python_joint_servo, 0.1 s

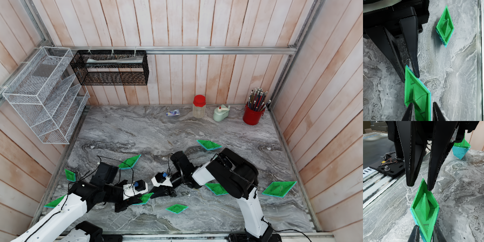R joints 46 121 53 29 -65 -36, 177 98 53, -44 87 -24, 89 45 0, 17. L joints -22 52 28 -41 34 50, 147 145 88, 12 -65 -75, -98 -18 0, 17. Camera -141 -28 901, 65 0 -76, -1 -100 -1
right.servo_j([0.807, 2.109, 0.925, 0.513, -1.136, -0.633])
right.gripper.move(0.017)
left.servo_j([-0.377, 0.899, 0.484, -0.712, 0.590, 0.866])
left.gripper.move(0.017)

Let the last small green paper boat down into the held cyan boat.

right.servo_j([0.807, 2.135, 0.925, 0.540, -1.133, -0.630])
right.gripper.move(0.015)
left.servo_j([-0.340, 0.870, 0.565, -0.829, 0.605, 0.910])
